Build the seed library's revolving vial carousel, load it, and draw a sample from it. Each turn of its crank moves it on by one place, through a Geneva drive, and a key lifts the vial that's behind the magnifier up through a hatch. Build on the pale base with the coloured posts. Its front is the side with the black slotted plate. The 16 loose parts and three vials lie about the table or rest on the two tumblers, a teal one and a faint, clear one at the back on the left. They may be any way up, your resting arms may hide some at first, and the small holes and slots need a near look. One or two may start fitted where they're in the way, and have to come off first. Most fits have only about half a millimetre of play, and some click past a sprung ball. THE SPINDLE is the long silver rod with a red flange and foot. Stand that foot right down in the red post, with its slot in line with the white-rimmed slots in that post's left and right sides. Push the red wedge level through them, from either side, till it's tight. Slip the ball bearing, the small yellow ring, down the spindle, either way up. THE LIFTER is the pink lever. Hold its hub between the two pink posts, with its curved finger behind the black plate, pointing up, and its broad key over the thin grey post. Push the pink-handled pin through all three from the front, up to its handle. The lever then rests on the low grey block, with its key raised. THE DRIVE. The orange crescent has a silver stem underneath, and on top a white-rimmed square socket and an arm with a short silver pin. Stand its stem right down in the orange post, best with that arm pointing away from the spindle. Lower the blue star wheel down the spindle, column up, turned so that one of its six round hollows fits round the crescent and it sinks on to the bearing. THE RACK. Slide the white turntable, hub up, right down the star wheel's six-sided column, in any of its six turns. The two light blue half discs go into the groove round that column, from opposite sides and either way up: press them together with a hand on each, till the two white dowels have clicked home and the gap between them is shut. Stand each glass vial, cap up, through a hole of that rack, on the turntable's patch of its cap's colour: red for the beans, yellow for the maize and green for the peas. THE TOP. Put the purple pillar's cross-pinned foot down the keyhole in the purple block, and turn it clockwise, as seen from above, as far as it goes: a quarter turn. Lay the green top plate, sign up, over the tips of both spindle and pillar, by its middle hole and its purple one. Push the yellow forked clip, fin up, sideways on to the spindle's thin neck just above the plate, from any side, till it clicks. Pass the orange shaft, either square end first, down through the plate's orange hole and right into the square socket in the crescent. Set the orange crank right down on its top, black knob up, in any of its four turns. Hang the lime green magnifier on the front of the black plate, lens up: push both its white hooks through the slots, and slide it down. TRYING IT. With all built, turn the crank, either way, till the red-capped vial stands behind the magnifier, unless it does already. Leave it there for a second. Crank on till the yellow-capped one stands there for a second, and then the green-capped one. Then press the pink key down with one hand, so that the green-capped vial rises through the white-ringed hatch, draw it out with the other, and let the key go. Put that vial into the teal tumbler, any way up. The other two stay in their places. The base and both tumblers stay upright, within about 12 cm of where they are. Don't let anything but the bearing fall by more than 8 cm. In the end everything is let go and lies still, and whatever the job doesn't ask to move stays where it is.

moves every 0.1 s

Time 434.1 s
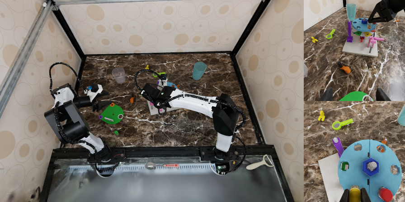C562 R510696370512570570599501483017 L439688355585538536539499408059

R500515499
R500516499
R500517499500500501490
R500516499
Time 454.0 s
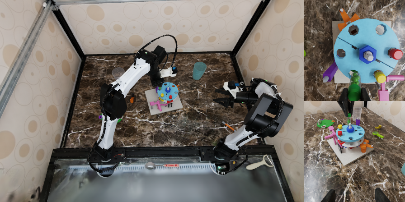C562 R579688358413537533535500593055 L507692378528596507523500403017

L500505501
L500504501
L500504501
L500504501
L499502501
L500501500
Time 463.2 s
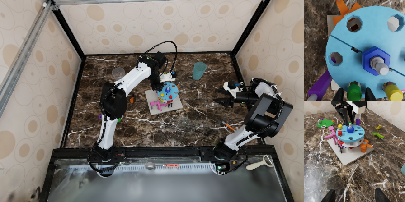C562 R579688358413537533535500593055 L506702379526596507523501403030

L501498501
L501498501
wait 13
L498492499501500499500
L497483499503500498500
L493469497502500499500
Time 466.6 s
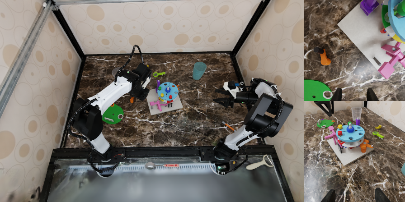C562 R579688358413537533535500593055 L481698362511597521590499456034

L470507492503467499500
L470507491503467500500
L470508491503468500500
L469508490503468500500
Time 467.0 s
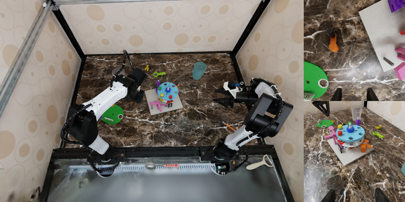C562 R579688358413537533535500593055 L474700358505597524598499482034

L468509489502467500500
L468509489502467500505
L468509489502467501505
L467510487502467501500
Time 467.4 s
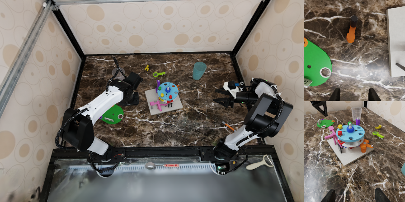C562 R579688358413537533535500593055 L467703355499597524599498511038

L467510486502467501500
L466510485501467501500
L467510486501468502500
L466511484500468502500
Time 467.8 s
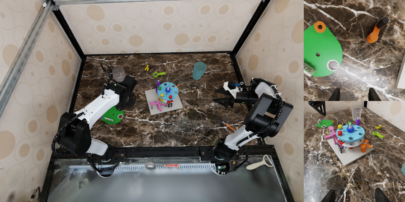C562 R579688358413537533535500593055 L460705352493597524592497539038

L466512482500468503500
L465512480499468503500
L465512479499468503500
L464512479499468503505
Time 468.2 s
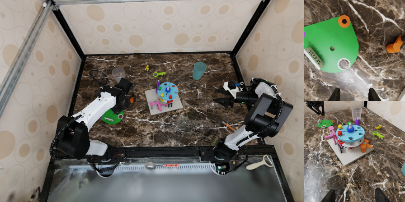C562 R579688358413537533535500593055 L453707350487597521577496564040

L464512478499468503505
L466512478498470503500
L469511478498473504500
L474510480497477504500
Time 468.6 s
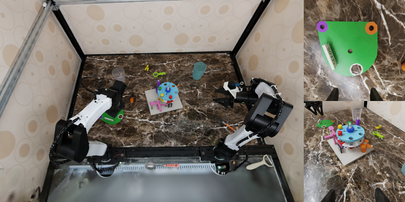C562 R579688358413537533535500593055 L445710347483597517557495582043

L477509481497481504500
L478509482497483504500
L479509482497485504500
L481508482497487504500
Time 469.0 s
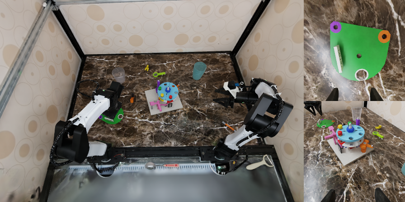C562 R579688358413537533535500593055 L441711345481597514544495590043

L483507483497489504500
L484507483497489504500
L483507483497489504500
L484507483496490504500
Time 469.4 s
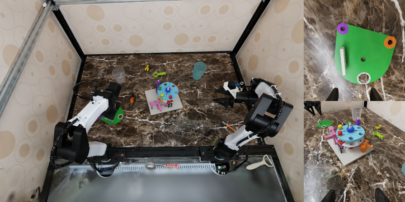C562 R579688358413537533535500593055 L439712344480597513536495593043

L486506485496493504500
L489505486496495504500
L490505486496497505500
L490505486496497505500
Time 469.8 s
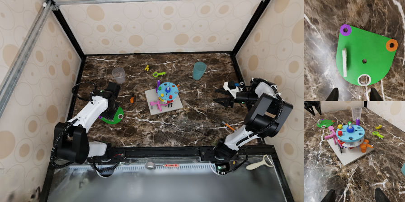C562 R579688358413537533535500593055 L438712344480597512533495594043

L490505486496497504500
L492504488497498504500
L494502492498498502500
L497501496
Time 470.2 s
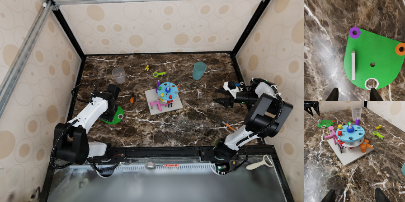C562 R579688358413537533535500593055 L436713341477597509531499595043

L499501498
hold
hold
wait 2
L497510502500500500496
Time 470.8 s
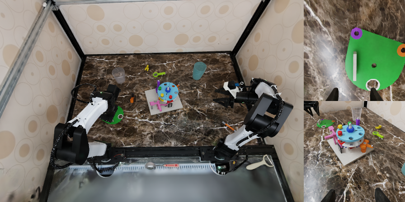C562 R579688358413537533535500593055 L436713340476597509531499595043

L495520502500500500495
L496519504
L497519508
L498517511503502499500
